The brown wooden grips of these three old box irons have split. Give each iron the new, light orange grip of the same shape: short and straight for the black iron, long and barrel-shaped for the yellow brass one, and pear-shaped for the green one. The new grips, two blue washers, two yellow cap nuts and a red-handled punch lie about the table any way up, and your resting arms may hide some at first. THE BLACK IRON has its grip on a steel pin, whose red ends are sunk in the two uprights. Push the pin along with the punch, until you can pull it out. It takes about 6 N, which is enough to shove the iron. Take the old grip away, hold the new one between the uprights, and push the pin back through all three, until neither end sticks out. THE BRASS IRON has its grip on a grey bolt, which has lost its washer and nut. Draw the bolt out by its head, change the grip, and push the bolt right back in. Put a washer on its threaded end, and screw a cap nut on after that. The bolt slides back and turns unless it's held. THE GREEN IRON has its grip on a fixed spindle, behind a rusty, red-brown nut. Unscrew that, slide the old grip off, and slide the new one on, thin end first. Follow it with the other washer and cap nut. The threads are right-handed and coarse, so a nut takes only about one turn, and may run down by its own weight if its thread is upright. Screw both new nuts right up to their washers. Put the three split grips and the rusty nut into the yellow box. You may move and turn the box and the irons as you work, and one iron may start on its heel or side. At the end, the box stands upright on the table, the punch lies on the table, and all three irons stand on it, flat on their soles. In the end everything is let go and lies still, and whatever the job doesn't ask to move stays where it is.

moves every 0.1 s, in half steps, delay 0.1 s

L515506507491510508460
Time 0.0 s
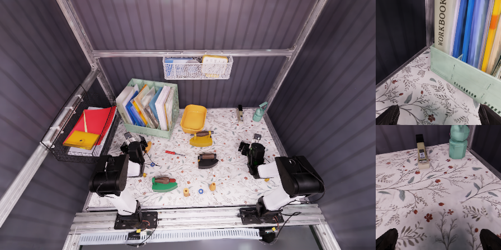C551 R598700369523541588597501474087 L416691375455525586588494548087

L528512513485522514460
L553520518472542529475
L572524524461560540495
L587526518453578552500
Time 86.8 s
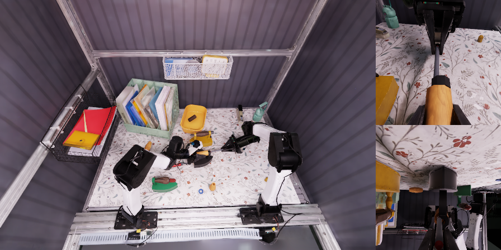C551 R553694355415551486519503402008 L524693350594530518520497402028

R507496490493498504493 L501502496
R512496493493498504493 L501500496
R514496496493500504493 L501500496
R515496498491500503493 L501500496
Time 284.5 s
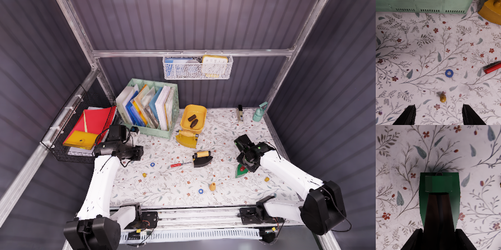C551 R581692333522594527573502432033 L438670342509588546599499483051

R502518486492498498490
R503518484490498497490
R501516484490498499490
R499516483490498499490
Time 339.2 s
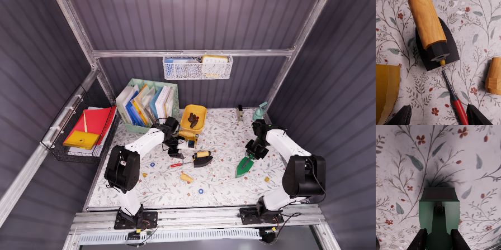C551 R591694344499600499573500432024 L496694346552585494480506402061

L476564380482530469500
L488538415487518473500
L494518438488510478500
L504498459491506483500
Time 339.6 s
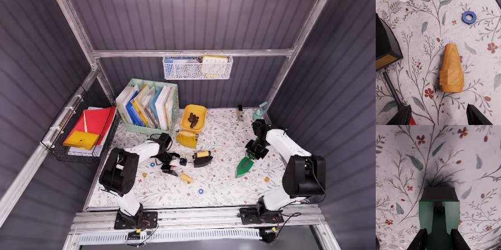C551 R591694344499600499573500432024 L490707329557580480468499405061

L507488471492504485500
L508484473491502487500
L507486471489502488500
L505486470486502490500
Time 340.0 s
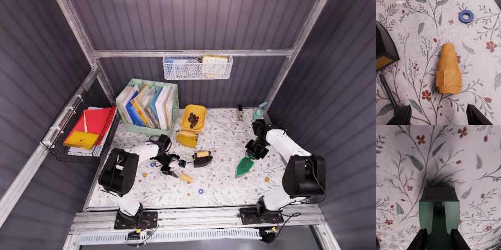C551 R591694344499600499573500432024 L490708328558579481466502406061

L504488468486502490500
L503490470486500492500
L501492475489500495500
L502494486492500498500
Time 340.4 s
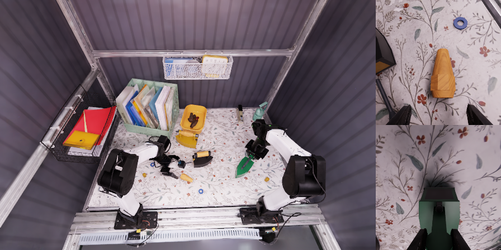C551 R591694344499600499573500432024 L490706326561576478466500406061

L500496494
hold
hold
hold
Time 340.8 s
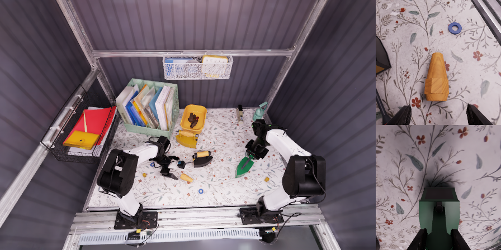C551 R591694344499600499573500432024 L490706324562575475465498406061

L501500504
L501500504
L501500504
L501500504
L501500504
L501500504
L510508509504500499500
L521516513507498498500
L534534504505500497500
L543550490
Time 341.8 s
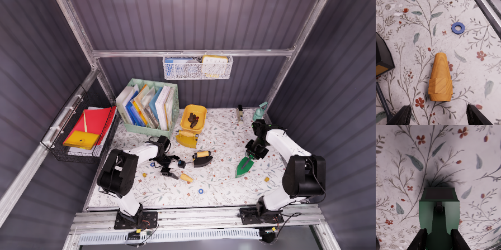C551 R591694344499600499573500432024 L491706326563575478466501406061

L538558478496502501500
L530558476493500502500
L521542487
L512532489495498503500
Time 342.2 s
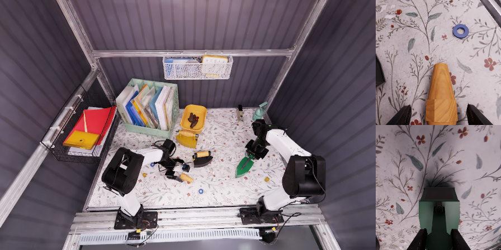C551 R591694344499600499573500432024 L497712323563574477464501407061

L507522492
L503520490495500503500
L501520490495500503500
L501520490494500505500
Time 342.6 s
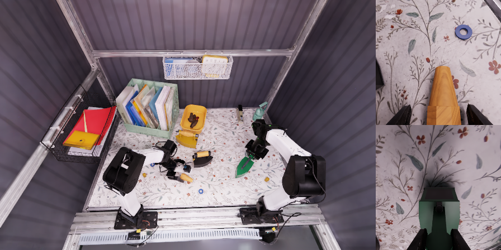C551 R591694344499600499573500432024 L498713323563574477464502407061

L500520487494500505463
L500520487494500505463
L499518489495500503481
L497516491497500503492
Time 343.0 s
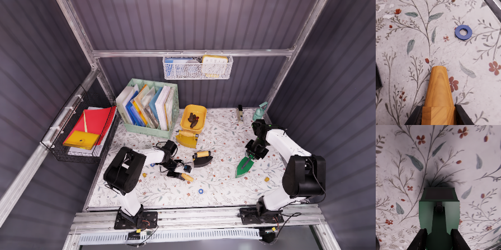C551 R591694344499600499573500432024 L498713323563574477465501407033

L497514491497500503492
L495514490496500505492
L491502487493500508490
L487488479491502510490
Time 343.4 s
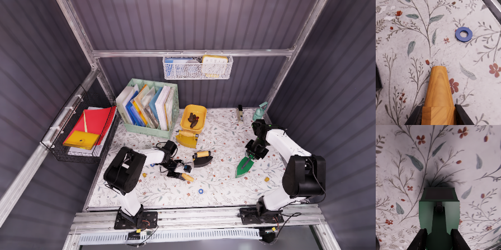C551 R591694344499600499573500432024 L498713323564573477465501406033

L504464493490486514490
L520438508488468517490
L575422515486442512490
L623412523486420504490
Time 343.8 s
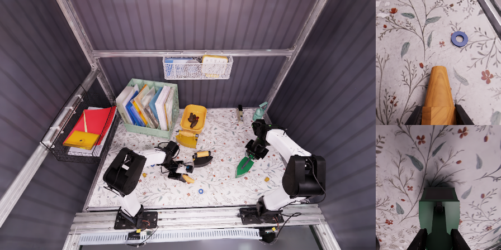C551 R591694344499600499573500432024 L501711320560576475471491405033

L659412515477402487490
L673414517468386474490
L666414517455382457490
L666408519445380441490
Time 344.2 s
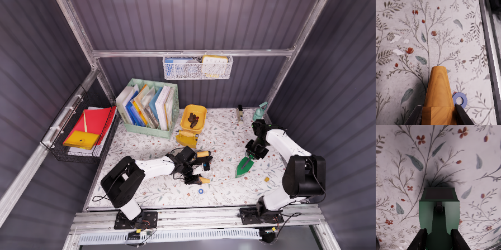C551 R591694344499600499573500432024 L523705316565575489508479403033

L661400520434386428490
L656396523426394419490
L644406521421408417490
L632410519419420415490
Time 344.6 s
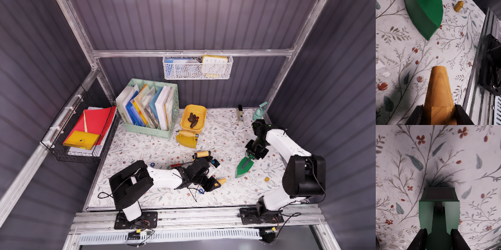C551 R591694344499600499573500432024 L543701313580559503544445429033

L609422525437440431490
L591432530456458445490
L573424549480470456490
L562412563497478461490
